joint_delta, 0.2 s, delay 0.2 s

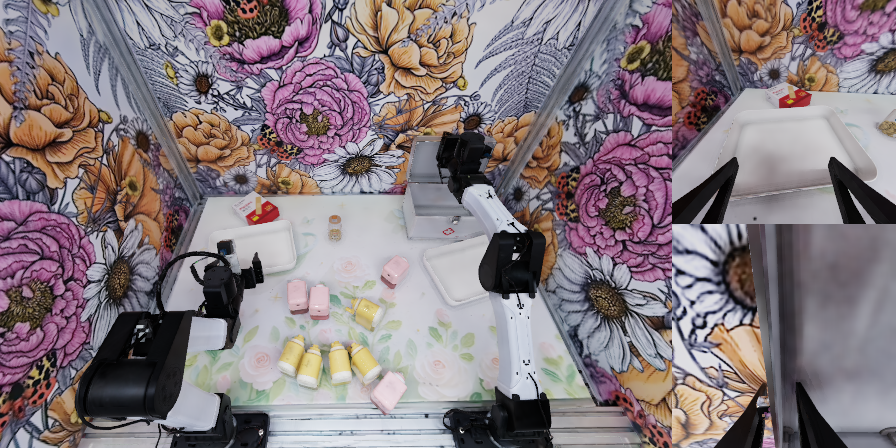R joints 1 147 136 6 2 91, 731 -295 273, 100 -3 -8, -8 1 -100, 30. L joints 0 90 19 55 -6 -1, 389 323 116, 95 11 -28, 11 -99 -1, 93. Camera -62 58 798, 65 -1 -76, -1 -100 0

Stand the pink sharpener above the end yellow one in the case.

R508304182645501489501
